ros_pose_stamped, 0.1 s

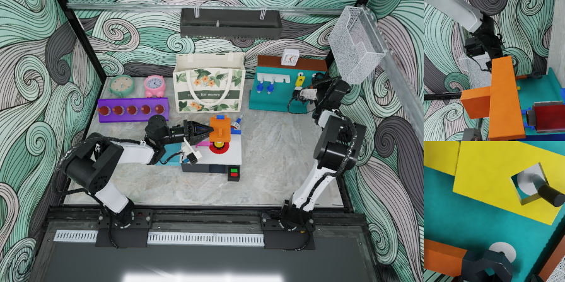R 539 -464 219, 98 -8 -18, 19 30 94, 50. L 266 -5 225, 15 -99 3, 11 -1 -99, 23. Camera -194 -12 931, 51 0 -86, 1 -100 1
right_pose: {position: {x: 0.5386, y: -0.4639, z: 0.2189}, orientation: {x: 0.475, y: 0.603, z: 0.355, w: 0.533}}
right_gripper: {position: 0.0497}
left_pose: {position: {x: 0.2658, y: -0.0050, z: 0.2250}, orientation: {x: -0.016, y: 0.698, z: -0.710, w: 0.091}}
left_gripper: {position: 0.0232}

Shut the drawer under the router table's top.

right_pose: {position: {x: 0.5383, y: -0.4643, z: 0.2167}, orientation: {x: 0.474, y: 0.604, z: 0.355, w: 0.533}}
right_gripper: {position: 0.0502}
left_pose: {position: {x: 0.2622, y: 0.0380, z: 0.2061}, orientation: {x: -0.078, y: 0.722, z: -0.687, w: 0.036}}
left_gripper: {position: 0.0238}
